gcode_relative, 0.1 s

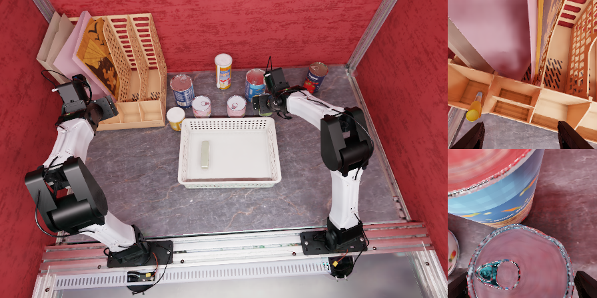R 515 -160 49, 54 4 -84, 10 -99 1, 91. L 460 436 158, 72 16 -68, 28 -96 7, 68. Camera -81 43 853, 46 -2 -89, -6 -100 -1

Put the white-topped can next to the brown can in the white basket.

T1 G91 G1 X0.8 Y0.2 Z-1.7 A0.0 B0.0 C0.0 S91.4
T2 G91 G1 X0.9 Y-9.4 Z-0.8 A-0.1 B0.6 C-0.6 S86.1
